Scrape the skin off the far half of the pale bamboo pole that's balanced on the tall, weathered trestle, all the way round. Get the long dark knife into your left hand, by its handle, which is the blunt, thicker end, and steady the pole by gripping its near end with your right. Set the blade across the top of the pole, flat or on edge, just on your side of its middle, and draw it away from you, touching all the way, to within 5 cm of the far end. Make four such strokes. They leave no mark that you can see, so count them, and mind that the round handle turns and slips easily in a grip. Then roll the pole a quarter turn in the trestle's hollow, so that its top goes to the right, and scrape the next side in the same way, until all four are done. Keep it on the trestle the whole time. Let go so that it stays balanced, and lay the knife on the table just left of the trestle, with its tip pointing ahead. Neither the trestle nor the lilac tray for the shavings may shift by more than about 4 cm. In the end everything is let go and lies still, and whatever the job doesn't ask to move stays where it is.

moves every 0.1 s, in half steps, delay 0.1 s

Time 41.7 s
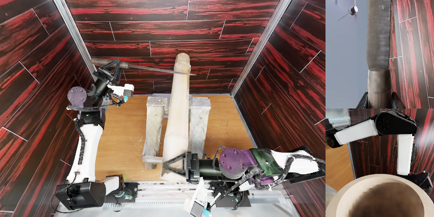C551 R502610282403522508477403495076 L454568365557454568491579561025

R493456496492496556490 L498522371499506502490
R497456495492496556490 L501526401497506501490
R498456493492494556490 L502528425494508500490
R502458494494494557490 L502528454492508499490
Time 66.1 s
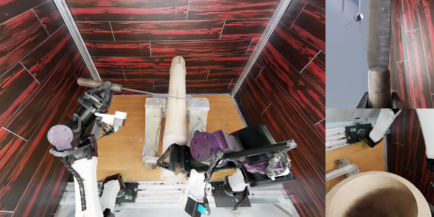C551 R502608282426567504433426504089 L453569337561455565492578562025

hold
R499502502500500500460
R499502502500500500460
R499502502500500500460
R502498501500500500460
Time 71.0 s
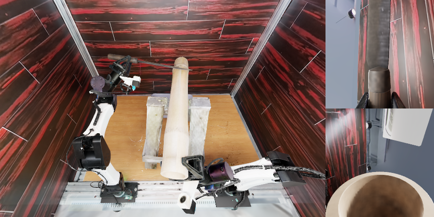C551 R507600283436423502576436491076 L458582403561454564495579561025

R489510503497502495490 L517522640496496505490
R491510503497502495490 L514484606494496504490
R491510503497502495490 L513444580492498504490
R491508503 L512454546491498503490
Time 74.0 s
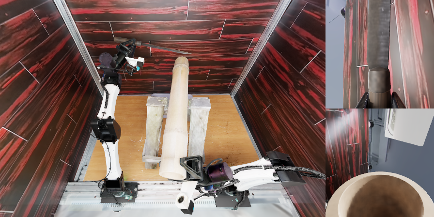C551 R506601283434425503575435489076 L461575428561457566492580559025

L499444350
L494412283513500500490
L492404236523504501490
L489402227528506503490
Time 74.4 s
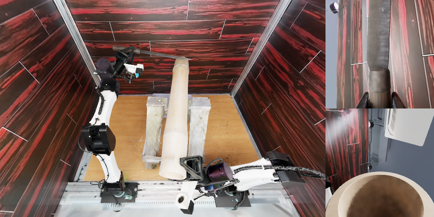C551 R506601283434424503575435489076 L460579414559464572491586550025

L488430243524506504490
L484466267514506502490
L487494285506508502490
L489508292499508502490
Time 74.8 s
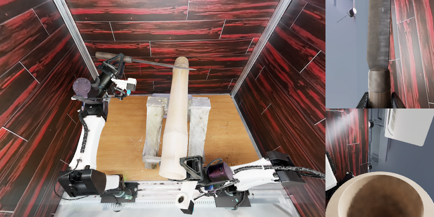C551 R506601283434424503575435489076 L456567372558455567490579561025

L491530316497510503490
L496550339493510502490
L507578410489512501490
L510590470485514499490
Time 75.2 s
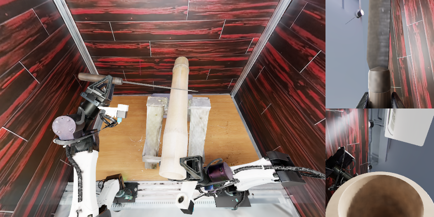C551 R506601283434424503575435489076 L453569341558451566488575565025

L514584521487512500490
L510582554485508499490
L515548587494506500490
L517522615
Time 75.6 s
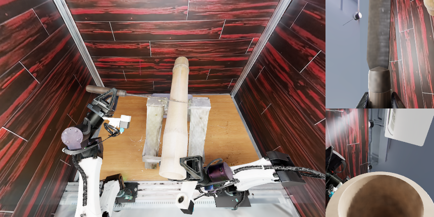C551 R506601283434424503575435489076 L454581343560454565493578562025

L517516653
L514510669500494506490
L512504666503490509490
L510508666505490510490
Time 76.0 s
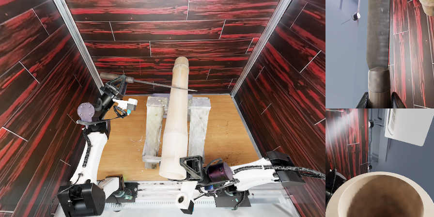C551 R506601283434425503575435489076 L458583369562454564499581559025

L514504661506490513490
L515506665504492512490
L516508668503492511490
L516512669501492511490
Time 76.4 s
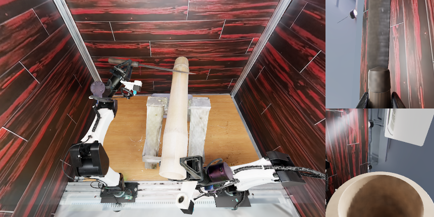C551 R506601283435424503575435489076 L460583396561453564497579561025

L515514652497492509490
L515516638495494509490
L510476602491496508490
L508438578491496508490
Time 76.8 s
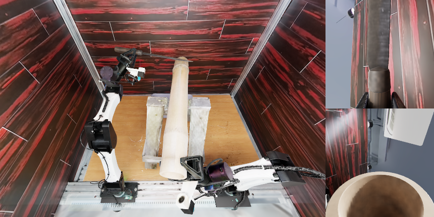C551 R506601283435424503576435490076 L462582420561452563495577564025

L501424504490496505490
L495426437489498503490
L491456368487500502490
L484454312493502502490
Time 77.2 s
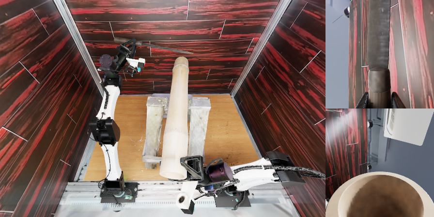C551 R506601283435424503576435490076 L462575424561456566492579560025

L484444267
L480430247516502501490
L482438248520504502490
L486462262514506502490
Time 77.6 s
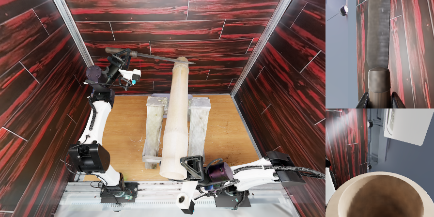C551 R506601283435424503576435490076 L459571392559459570491582556025

L487486277508508503490
L488502288501508503490
L491532316495510503490
L497554343491512501490
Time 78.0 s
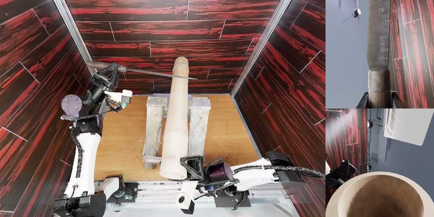C551 R506601283435424503576435490076 L454566355558452566489576564025

L504554411487512500490
L509540465485514499490
L509520497487512500490
L505522510485508499490
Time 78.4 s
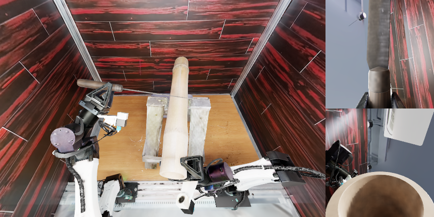C551 R506601283435424503576435490076 L454569336560451564489574566025

L503520509488506498490
L503518505490506499490
L503514505490504499490
L502510501494504500490
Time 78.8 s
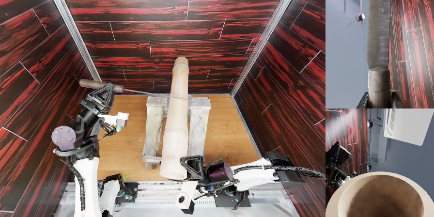C551 R506601283435424503576435490076 L454571338561453564491577564025

L503504499
hold
hold
hold
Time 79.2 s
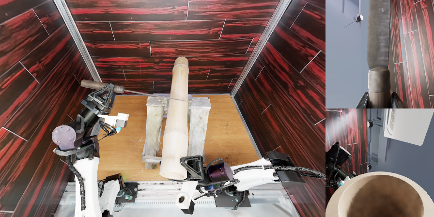C551 R506601283435424503576435490076 L454572338562455564492578562025

hold
L499524502
L501552504
L502566526
L506558540
L511522575511498504490
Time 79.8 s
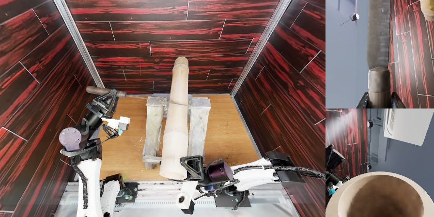C551 R506601283435424503576435490076 L454581341561457566495581558025

L514512618510496508490
L512508660508494509490
L509504678509488511490
L507500675515484511490
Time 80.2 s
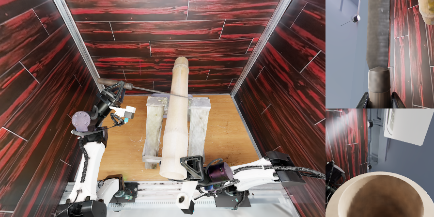C551 R506601283435424503576435490076 L458584359564456563501582557025

L508500673515484511490
L509500669516484514490
L510500672515484513490
L512504675513484513490
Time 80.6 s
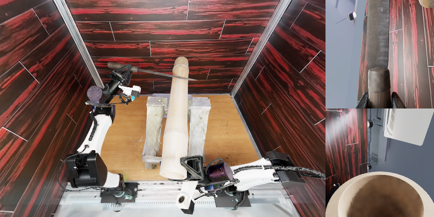C551 R506601283435424503576435490076 L460584388564456563501582557025

L513508677509486511490
L512512662507488511490
L510516647503488509490
L508478610501488509490
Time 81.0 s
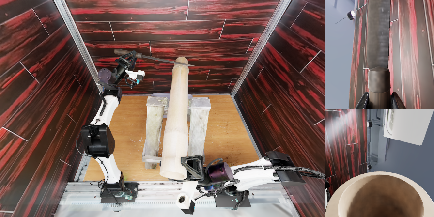C551 R506601283436424503576436490076 L462583414563454562498580560025

R497504501 L504438583499490508490
R496504501 L496422511500490506490
R496504499 L491422444499492504490
R496504499 L488450372497494501490
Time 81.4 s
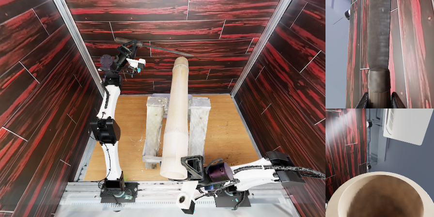C551 R506601283436423503576436490076 L463575425563457564494580560025

R496504499 L484446313504496501490
R496504501 L479436272516496501490
R496504499 L474420253529496501490
R496504501 L477428257531498502490
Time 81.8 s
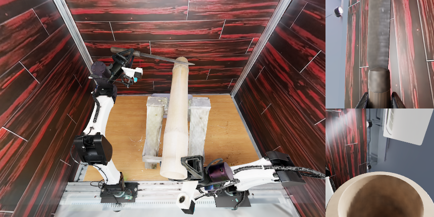C551 R506601283436423503576436490076 L460576402562464570493586550025

R496504499 L482450269524500504490
R496504501 L486472282518502504490
R496504499 L485488291512504502490
R496504499 L488518319506506502490
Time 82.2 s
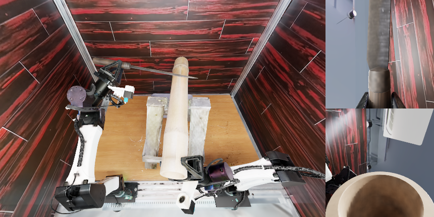C551 R506601283436423503576436490076 L456568363560457567491580559025

R496504499 L491540348502506501490
R496504501 L500564416497508501490
R496504501 L505572472496508501490
R496504501 L510566522497508501490
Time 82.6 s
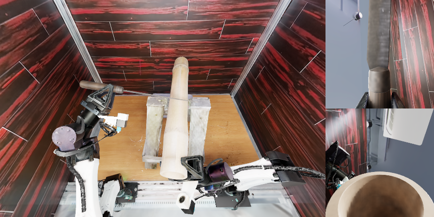C551 R506601283436423503576436490076 L454574337560455566491578562025

R496504499 L506564552
R496504499 L512534586
R496504499 L515518621508498507490
R497504501 L514512661510494509490
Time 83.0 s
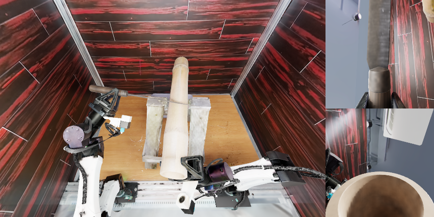C551 R506601283436423503576436490076 L455582345562455564498581559025

R497504501 L511506676511488512490
R498504499 L507500675515484511490
R496504499 L508500673517482512490
R496504499 L507498669516482514490
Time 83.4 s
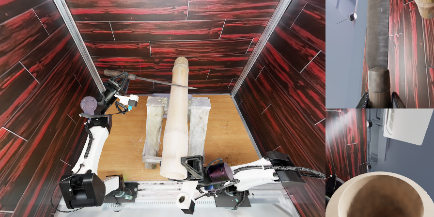C551 R506601283436423503576436490076 L459585375564457564502584555025

R498504499 L510498672516484514490
R498504499 L512502675513486513490
R496504499 L513508677509486511490
R496504499 L512514662505488510490
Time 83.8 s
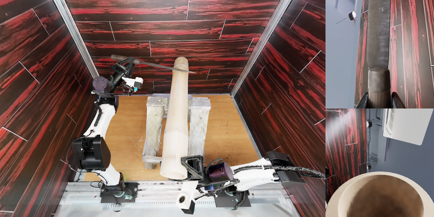C551 R506600283436423503576436490076 L461583402564455563499581559025

R496504499 L510516647503488509490
R496506501 L508476610501488509490
R496506501 L506438584501488509490
R496506501 L503446549500490506490
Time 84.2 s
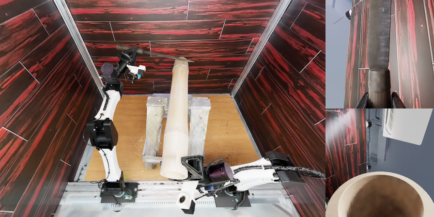C551 R507600283436423503576436491076 L463581423563455563496580560025

R494506498 L499468521499492502490
R496506499 L501500511496494501490
R496506499 L499510515497494501490
R496506501 L499502508
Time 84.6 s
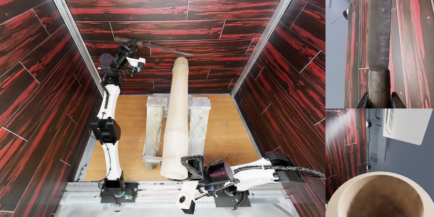C551 R507600283436423503576436491076 L463575427563457565493580559025

R496506499 L501498504504496501490
R496506499 L501496503504496499490
R494506498 L501496503
R496506501 L502496501
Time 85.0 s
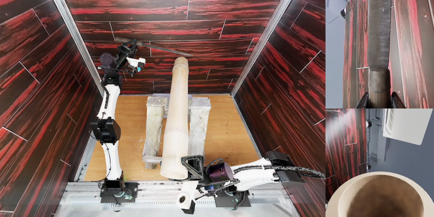C551 R507600283436423503576436491076 L463575427562458566492580559025

R496506501 L502496501
R496506501 L503496499
R494506498 L501492496
R494506498 L500492494
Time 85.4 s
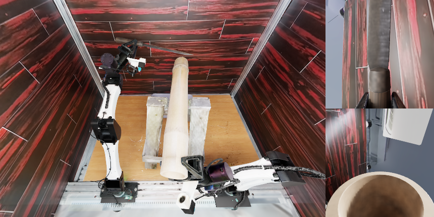C551 R507600283436423503576436491076 L463576428561458567492580559025

R494506498 L500492494
R496506499 L500494494
R496506501 L501494496
R496506501 L501496496
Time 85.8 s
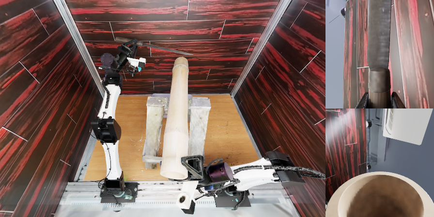C551 R506600283436423503576436491076 L463575428561457566492580560025

R496506501 L501498498
R494506498 L501500498
R494506498
R495506496500498494490 L497472476
R494506494501498492490 L495446452
R494506494499498491505 L490448404
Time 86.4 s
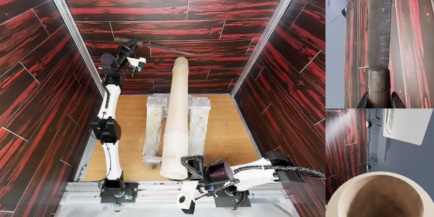C551 R506601283436424503576436490076 L463575428561457566492580560025

R497504495499498491500 L485446354
R499502496498498493514 L482444307506500500490
L483430284519500500490
R504496493507500498510 L478440286521500501490
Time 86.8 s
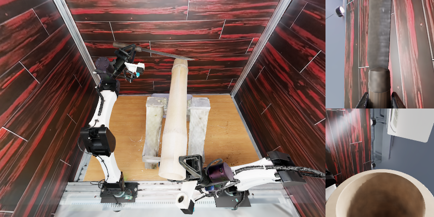C551 R504603285431428508572431495084 L462574411561462569492584554025

R515482480520500504500 L476462305515500501490
R518478477522500499500 L477486322508502501490
R517478474520498492500 L482502332
R512482477517498474500 L484512339
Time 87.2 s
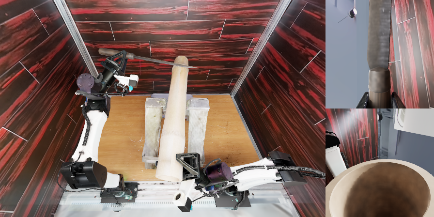C551 R503604286428432511568427497089 L458567378559455567491578561025

R504490476515496461500 L487512342496506501490
R495496477513496449500 L490518360493506502490
R490496480512496445500 L491528381489506501490
R485504480509494440500 L494538416485506501490
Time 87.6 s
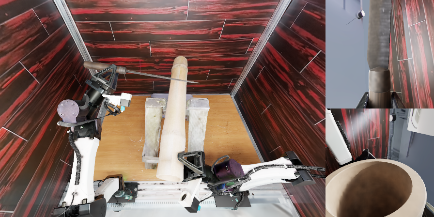C551 R505602285417446510554416497089 L455564350559451564490574567025

R483516482509494435500 L495546446479508499490
R485522480507492435500 L497544476477508499490
R492524480504490436500 L497542491478508497490
R496522480504490436500 L499538504480506498490
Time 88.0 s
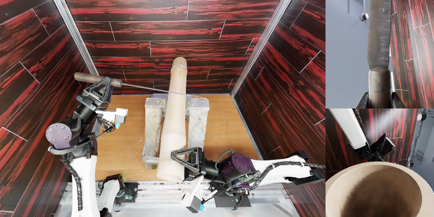C551 R503602285404473511527404498089 L455564335560450562490572568025

R498522480502490437500 L497538516480504496490
R497526478502488435500 L497532516484504497490
R499532478500488435500 L498528514484502497490
R503530478499486434500 L498528514486502498490
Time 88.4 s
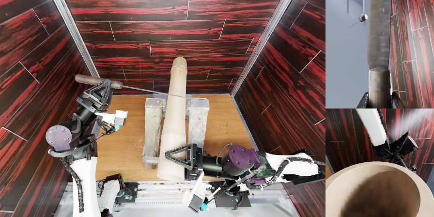C551 R501603286401503512497400501089 L455565335561451563491574567025

R507528479498486436500 L496526513486502498490
R511526478497486438500 L496524513488502498490
R516528478495486437500 L497516509490500499490
R518530477494484437500 L501508504
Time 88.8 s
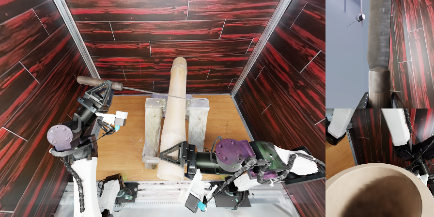C551 R500604285407534513467406504089 L454568337561454564492577563025

R518530477492484436500
R520530477494484443500
R523528476492484453500 L501496498
R525526477494484468500 L501496496
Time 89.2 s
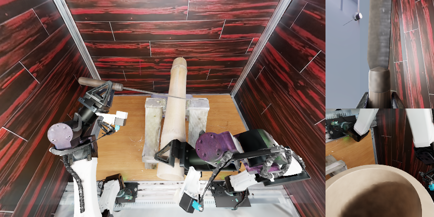C551 R500606285420558512442419506089 L454569338561456566493579560025

R522518478494484481500 L501496498
R515512480493484489500 L501496498
R503500478492484497500 L499496497
R495496477494484500500 L499496497
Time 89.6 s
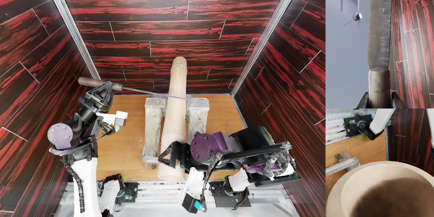C551 R503609285427567512433426507089 L454569337561456566492579561025

R490496478495484503500 L499496497
R490496480495486503500 L501496498
R492496485497488503500 L501496498
R494494487499490504500 L501496498
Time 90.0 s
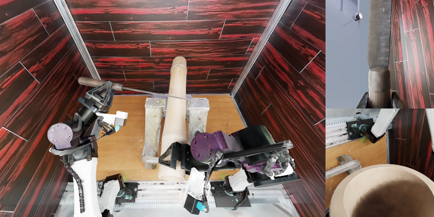C551 R503609284427568508432427506089 L454569337561455566492579561025

R492494493499494504500 L499496497
R495496496
R496496501
hold
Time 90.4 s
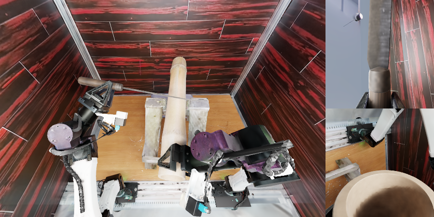C551 R503609282426568504433426505089 L454569337561455565492578562025

hold
hold
hold
R501500503503502499460
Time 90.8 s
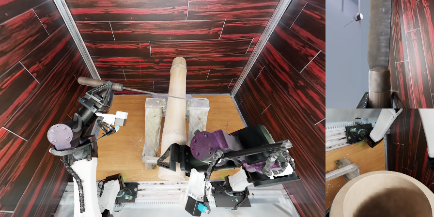C551 R502609282426567504433426505089 L454569337561455565492578562025

R502500501501500498460
R502502501501500498460
R502502501501500498460
R502502501503500499460
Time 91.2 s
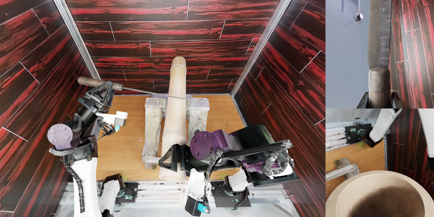C551 R502608282426567504433426505076 L454569337561455565492578562025

R501502503503502505490
R499500502502500513490
R499496504504500527490
R498488506505502537490
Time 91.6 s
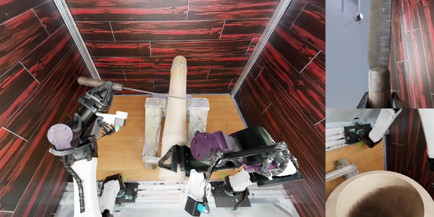C551 R502610282424565504435424503076 L454569337561455565492578562025

R494478506503504547490
R487470506499504552490
R483468507499504554490
R482466504498504556490
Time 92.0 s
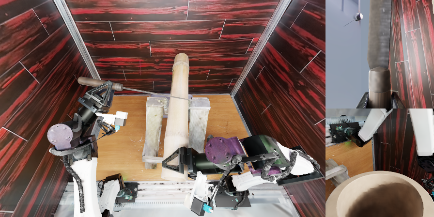C551 R503611283414550505449414499076 L454569337561455565492578562025

R484464503498504558490
R487460502495502559490
R489462503496502558490
R489462503496502558490
